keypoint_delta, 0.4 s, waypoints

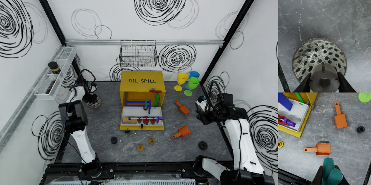R 372 670 367, -17 89 43, 93 0 36, 21. L -353 813 585, 7 95 31, 97 1 -24, 44. Camera 901, 1 77 64, 100 -1 0

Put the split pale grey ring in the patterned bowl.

R500500500511500505488500496 L490525514490498511514497505
